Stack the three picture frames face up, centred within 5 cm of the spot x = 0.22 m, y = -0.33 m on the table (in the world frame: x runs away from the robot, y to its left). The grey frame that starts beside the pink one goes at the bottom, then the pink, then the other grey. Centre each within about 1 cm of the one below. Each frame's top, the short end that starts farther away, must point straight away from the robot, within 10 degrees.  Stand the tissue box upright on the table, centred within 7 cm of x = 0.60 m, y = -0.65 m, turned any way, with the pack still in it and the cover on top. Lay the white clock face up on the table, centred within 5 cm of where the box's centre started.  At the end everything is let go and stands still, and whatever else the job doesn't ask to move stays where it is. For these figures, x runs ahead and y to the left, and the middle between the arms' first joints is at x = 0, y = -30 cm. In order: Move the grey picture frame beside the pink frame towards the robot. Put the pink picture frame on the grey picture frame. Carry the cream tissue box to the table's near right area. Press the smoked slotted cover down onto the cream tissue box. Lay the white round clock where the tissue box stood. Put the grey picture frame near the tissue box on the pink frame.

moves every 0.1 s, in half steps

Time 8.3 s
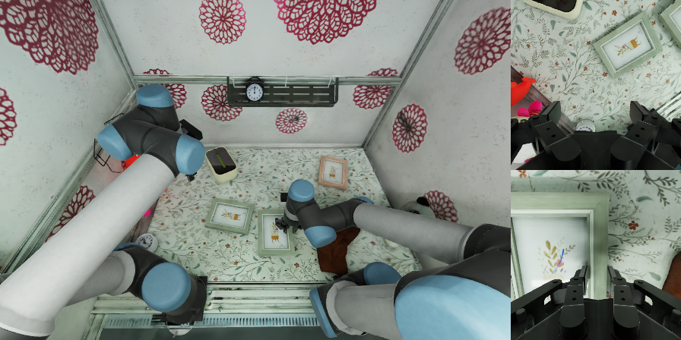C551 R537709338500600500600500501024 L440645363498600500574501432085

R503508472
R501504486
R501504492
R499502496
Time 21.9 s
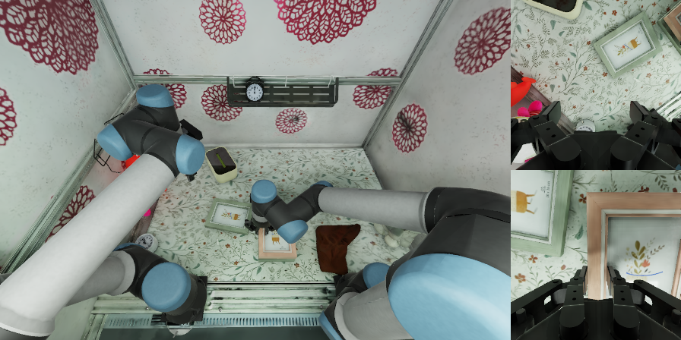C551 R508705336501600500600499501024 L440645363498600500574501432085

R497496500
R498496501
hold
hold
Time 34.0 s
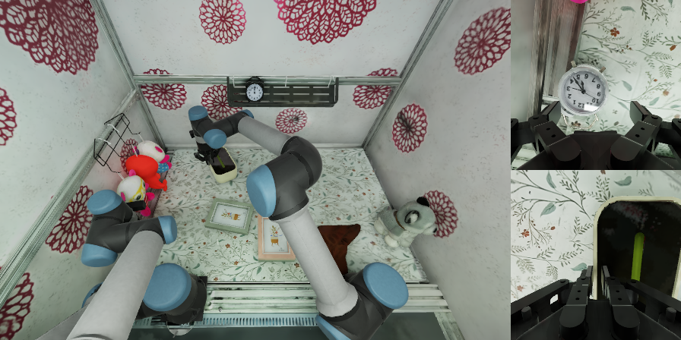C551 R444700426500600500588500548008 L396703326500600500598500520085

R500500497500500500488
R500500497500500500495
R500500497500500500495
R502500499500500500495
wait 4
R500492497
R500484497
R518468480
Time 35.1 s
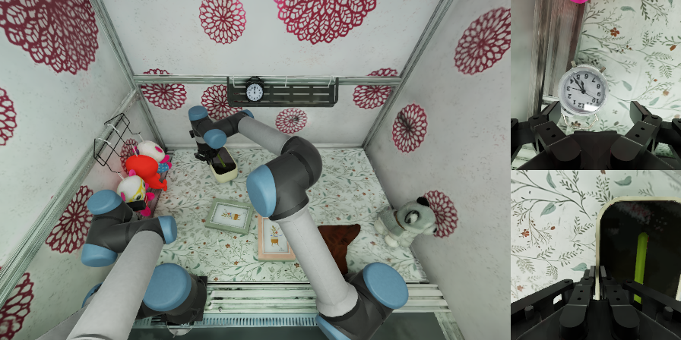C551 R444700426500600500588500548005 L396703326500600500598500520085

R535452464
R552438447
R563430438
R569426433
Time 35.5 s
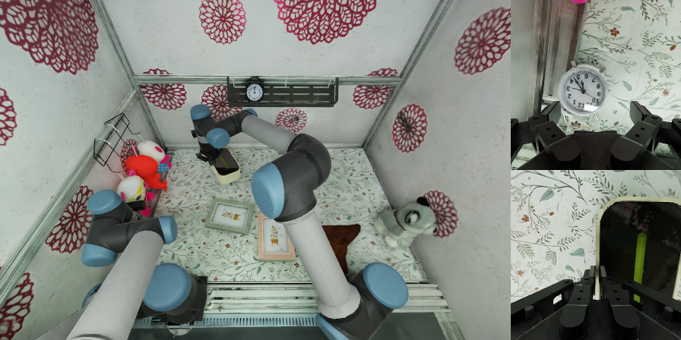C551 R448696421501600500588500548005 L396703326500600500598500520085

R572424430
R556438449
R539454465
R523468481
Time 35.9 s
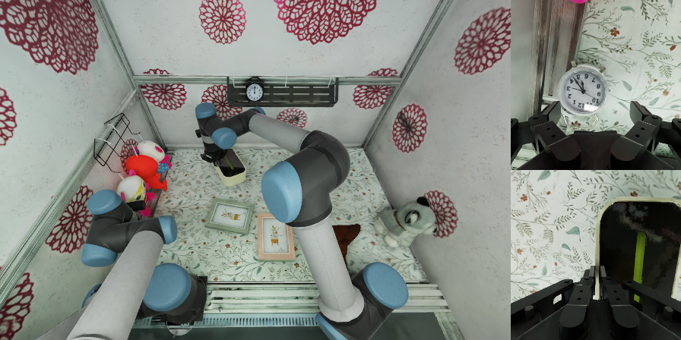C551 R456689413501600500588500548005 L396703326500600500598500520085

R512478493
R506484498
R503486500
R500492503
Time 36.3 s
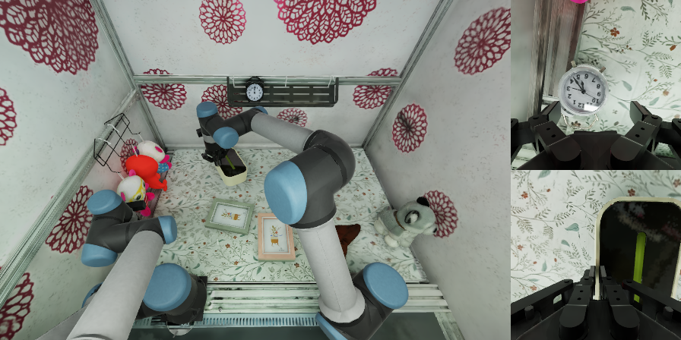C551 R458687412500600500588500548005 L396703326500600500598500520085

R498496501
hold
hold
hold
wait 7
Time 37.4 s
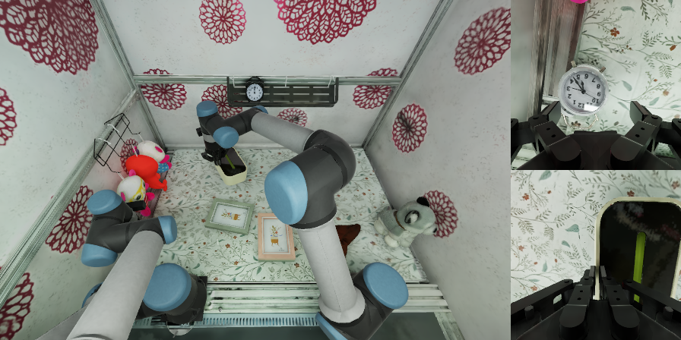C551 R457686412500600500588500548005 L396703326500600500598500520085

hold
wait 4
R519500510
R570500538
R649502574
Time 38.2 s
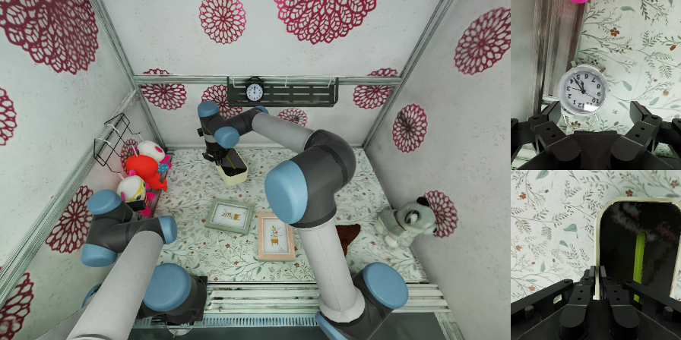C551 R460687414500600500588500548005 L396703326500600500598500520085

R744504608
R718500593
R787504598
R722500569
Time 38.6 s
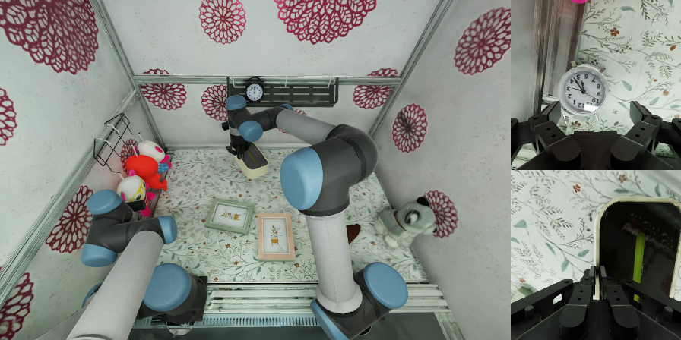C551 R487688425500600500588500548005 L396703326500600500598500520085

R792506563
R729504543
R800508531
R731506517
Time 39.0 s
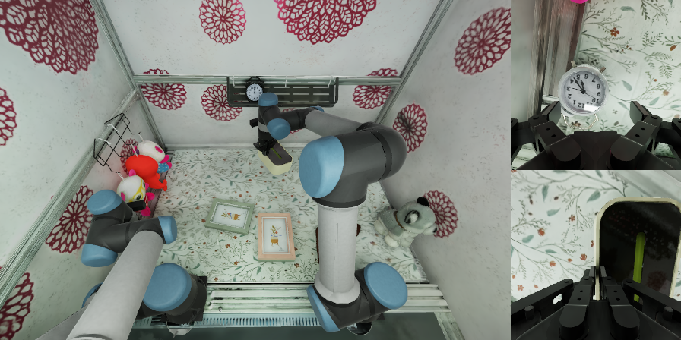C551 R518690432500600500588500548005 L396703326500600500598500520085

R793512498
R725508491
R770514467
R705510469
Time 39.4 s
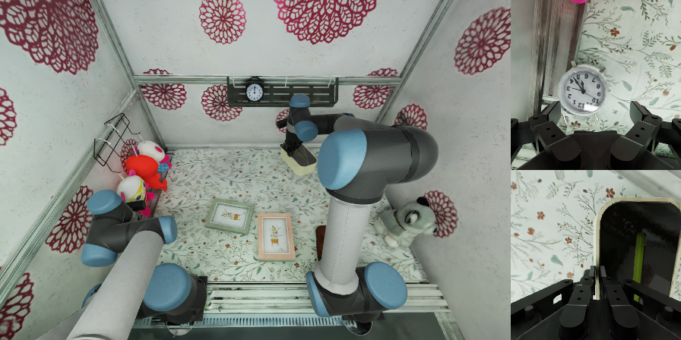C551 R545691432500600500588500548005 L396703326500600500598500520085

R734514445
R739518428
R689514438
R674514432
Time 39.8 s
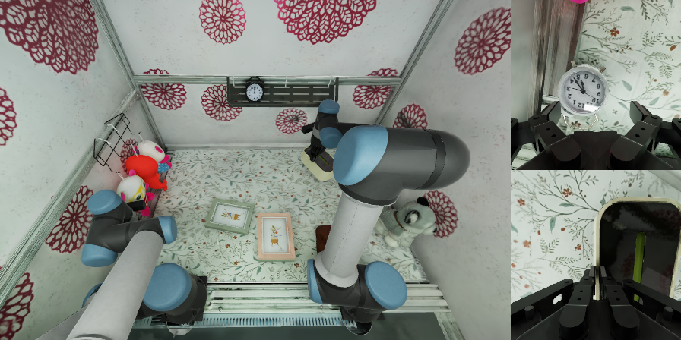C551 R575694424500600500588500548005 L396703326500600500598500520085

R631510442
R589506458
R557502472
R531498485
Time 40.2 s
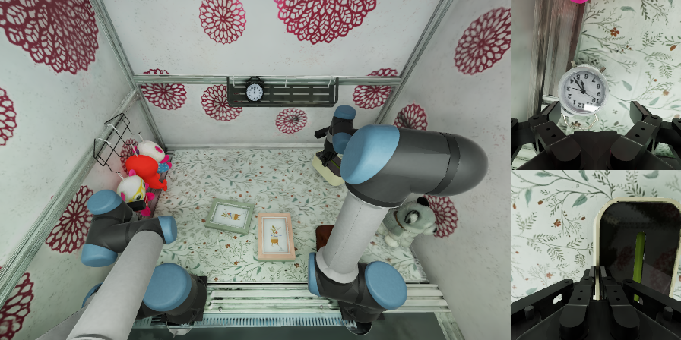C551 R587695419500600500588500548005 L396703326500600500598500520085

R518496493
R510496497
R506496498
R504496499
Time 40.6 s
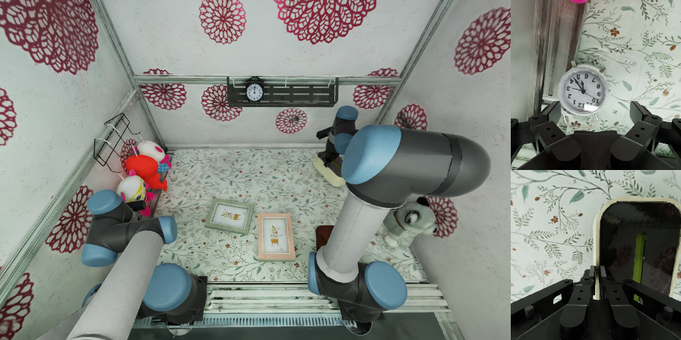C551 R589695418500600500588500548005 L396703326500600500598500520085

R503496500
hold
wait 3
R498512501
R498524501
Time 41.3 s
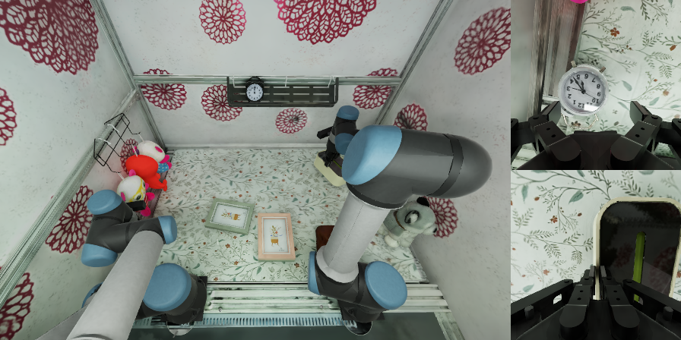C551 R589695418500600500588500548005 L396703326500600500598500520085

R498526501
R499532498
R499534498
R497530497
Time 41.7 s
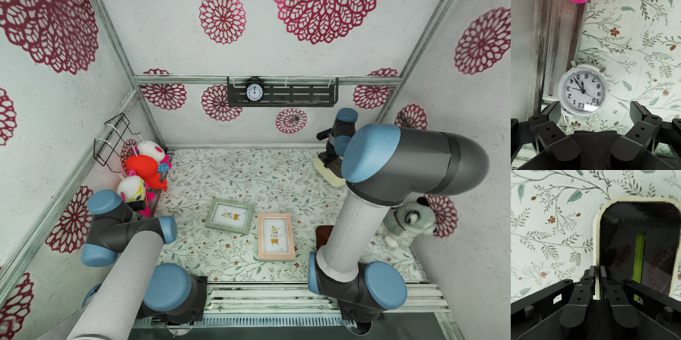C551 R589697418500600501588499548005 L396703326500600500598500520085

R497526497
R497518497497502500521
R497514497497502500521
R499510498497502500521
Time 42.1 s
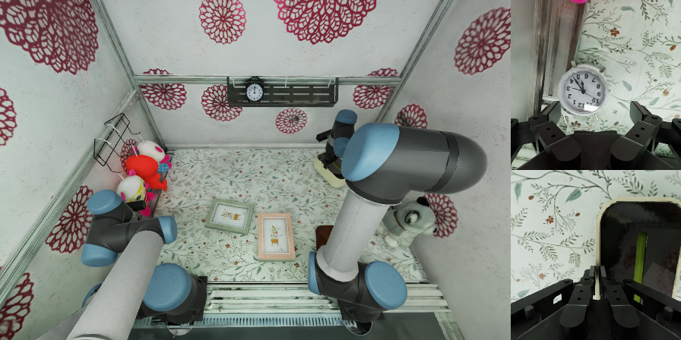C551 R589699418500600501588499548011 L396703326500600500598500520085

R499510498497500500521
R499508498498500501508
R497504500
R497490500
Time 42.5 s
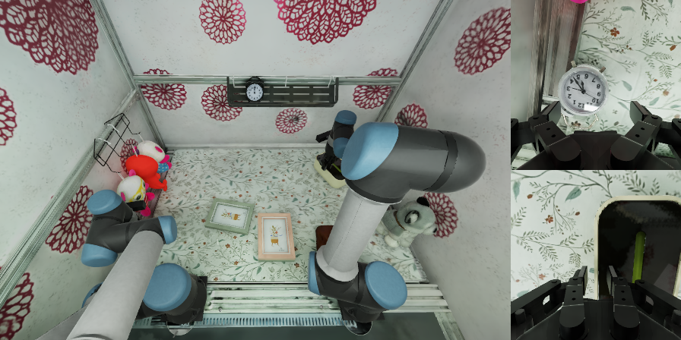C551 R589700418500600500588500547026 L396703326500600500598500520085

R497476500
R499450477500500500540
R499426454502500499540
R500406433502500499540
